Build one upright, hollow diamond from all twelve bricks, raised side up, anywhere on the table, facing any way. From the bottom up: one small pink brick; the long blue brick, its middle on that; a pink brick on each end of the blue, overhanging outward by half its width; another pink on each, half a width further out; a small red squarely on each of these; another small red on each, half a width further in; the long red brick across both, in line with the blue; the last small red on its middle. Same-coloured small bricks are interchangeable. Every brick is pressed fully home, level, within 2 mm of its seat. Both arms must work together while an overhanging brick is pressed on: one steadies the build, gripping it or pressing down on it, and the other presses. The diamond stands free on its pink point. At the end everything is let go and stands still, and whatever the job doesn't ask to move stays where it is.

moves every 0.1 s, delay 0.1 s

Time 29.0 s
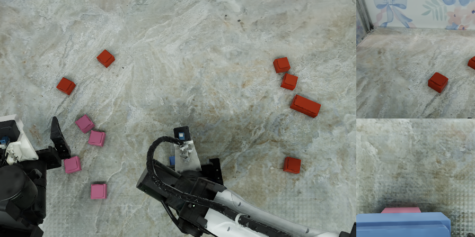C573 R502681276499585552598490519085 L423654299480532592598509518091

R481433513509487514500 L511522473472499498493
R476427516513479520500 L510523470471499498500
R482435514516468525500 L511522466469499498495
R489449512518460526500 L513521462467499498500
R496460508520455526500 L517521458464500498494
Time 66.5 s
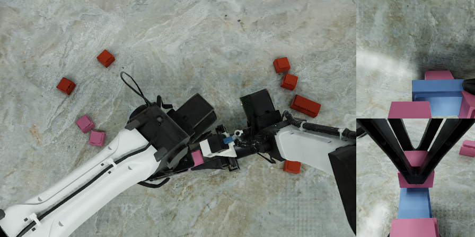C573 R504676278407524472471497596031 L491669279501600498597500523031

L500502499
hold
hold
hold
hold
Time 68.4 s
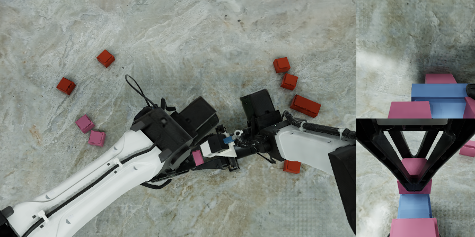C573 R504676278407524472471497596031 L492671279500600498597501524031

L499501500
L499503499
L499503499
L499503498
L498503498
L498503498
L498503498
L498503498
L498503498
L498503498
L498501499
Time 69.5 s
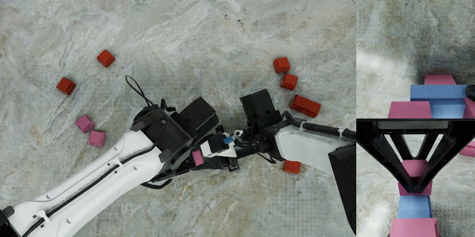C573 R504676278407524472471497596031 L492671279500600499597501524031

L498501499
hold
hold
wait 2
L499498499
L499498499
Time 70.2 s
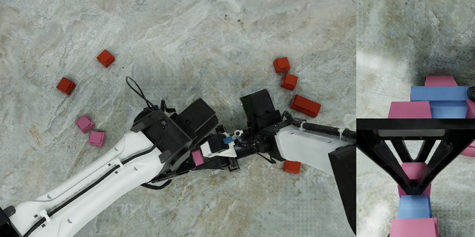C573 R504676278407524472471497596031 L492672279500600499597500524031

L499498499
L499498499
L499498499
L499498499
L499498499
L499498499
L499498499
L499498500
L499498500
L499501499
L499504499
L500505499
L500507499
L501509499499500500490
L501511499
L502511499
L501511499
L501510500
L501510500
L501510500
L501510500
L501510500
L501510499
L501504500
L500498500
L500498500500500500526
L500499500500500500526
L500499500500500500523
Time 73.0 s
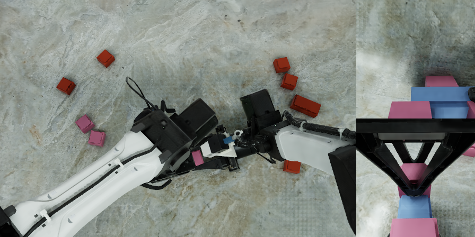C573 R504676278407524472471497596031 L491672278499600498597501524044

L502499502
L503499502
L503499503
L501493501500500500500
L499488499
L498477500
L498466502500500500500
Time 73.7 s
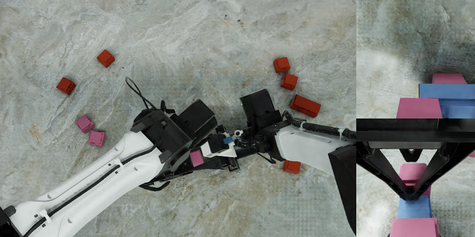C573 R504676278407524472471497596031 L490672277497600496597504523055

L492457511502498498500
L483455517502496497500
L464464526503492497500
L452472534503489497500
L444484539503487497500
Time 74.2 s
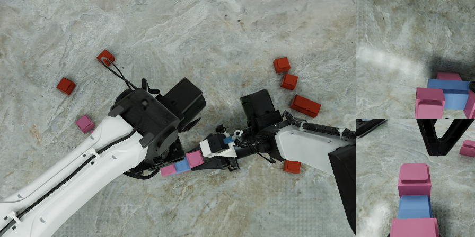C573 R504676278407524472471497596031 L481661285498600497595502532055

L442495540503487497500
L443506536503489497500
L449511535504490497500
L457512533505491497505
L463513533505492497505
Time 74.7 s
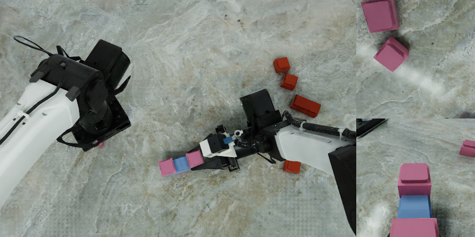C573 R504676278407524472471497596031 L455664298499600496585503552058

L469515529504494497500
L472519525502495498500
L479520520501496499500
L484519516501497499500
L490515511
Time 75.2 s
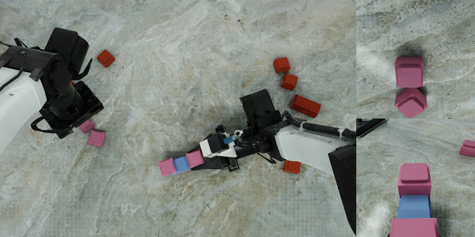C573 R504676278407524472471497596031 L443668305500600498580501560060

L494513508501499499500
L497510506
L499508506
L499506505
L499505505
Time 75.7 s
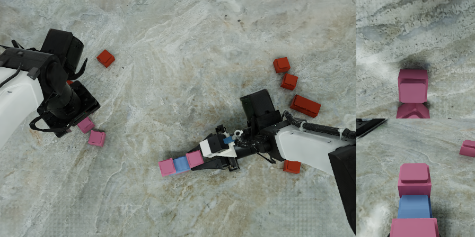C573 R504676278407524472471497596031 L441671306500600499579501562060

L499505505
L499505504
L500504504
L501502503
L501501502
hold
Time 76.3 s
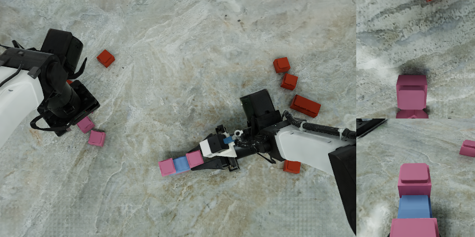C573 R504676278407524472471497596031 L440672307500600499579500562060

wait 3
L501503501
L501507503501501499500
L500512503
L500517502
L499518501
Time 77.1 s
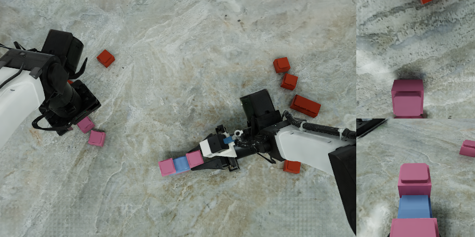C573 R504676278407524472471497596031 L440674308501600500579499561060

L500518500
L500514500
L500511500
L499509500500501500500
L499508500
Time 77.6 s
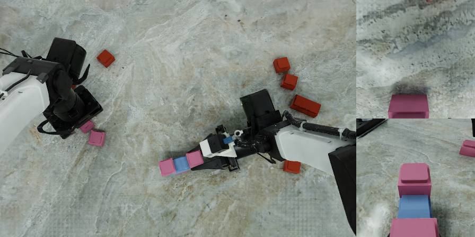C573 R504676278407524472471497596031 L440680308501600500580499561060

L499506499
L500504498
L500502498
L500501498
L500501498
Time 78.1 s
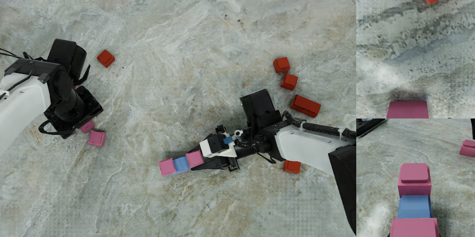C573 R504676278407524472471497596031 L440682308501600500580499560060

L500501498
L500501498
L500501498
hold
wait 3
L500499500500500500460
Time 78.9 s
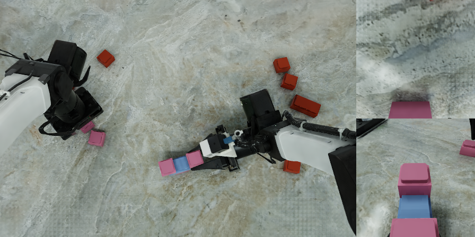C573 R504676278407524472471497596031 L440682307501600499580500560060

L500499500500500500460
L500499500500500500460
L500499500500500500471
L500499500500500500471
L500499500500500500471
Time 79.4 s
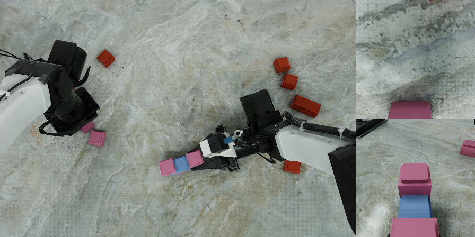C573 R504676278407524472471497596031 L440682307501600499580500560030

L500495498499500500490
L499490495497500501490
L500477491497501501490
L501464490497501501490
L507446487499503500490
L512431485501505500490
L525428479503508499490
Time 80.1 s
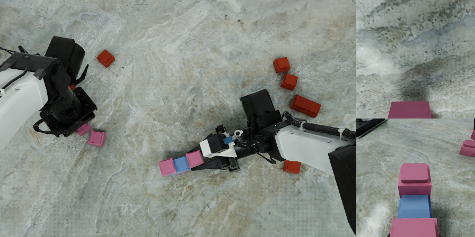C573 R504676278407524472471497596031 L440673304500600494581504559030

L536435473504511499490
L548456464502512499490
L555473461502512499490
L561488460502512499490
L563496459502512499490
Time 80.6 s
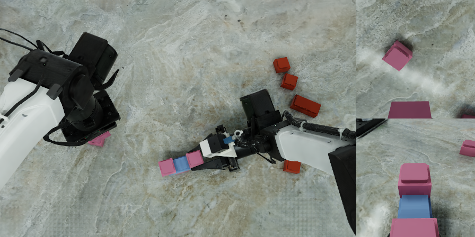C573 R504676278407524472471497596031 L462658293500600498591501541030

L559501461502511499490
L556502467502509498490
L544504477503506498490
L535508483502504498490
L523511492
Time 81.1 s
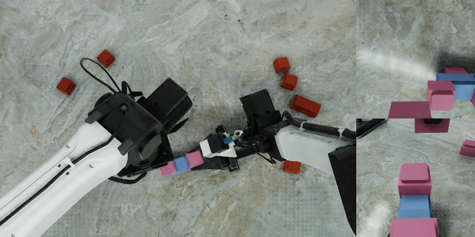C573 R504676278407524472471497596031 L483659279501600498597500524030

L514513497501500500490
L507512500
L504511500
L502509501
L501507500
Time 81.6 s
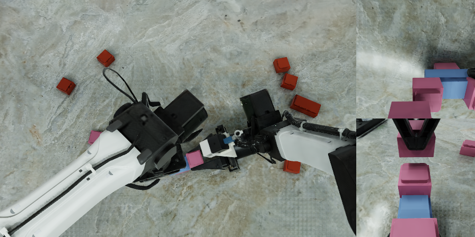C573 R504676278407524472471497596031 L487663278501600499597499523031

L501506500
L501504500
L501503500
L501502500
L501502500
